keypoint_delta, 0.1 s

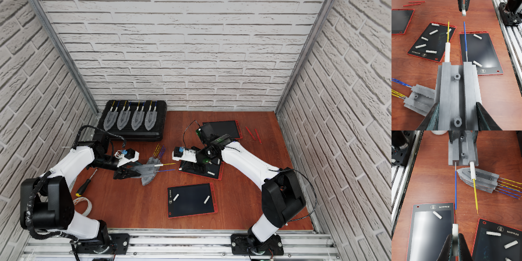R -41 732 390, -69 72 -5, -6 1 100, 5. L -240 755 392, 81 58 5, 7 -1 -100, 42. Camera 910, 1 78 63, 100 -1 0

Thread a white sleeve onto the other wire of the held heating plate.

R498501500500499505500499495 L500500500497501542503500458
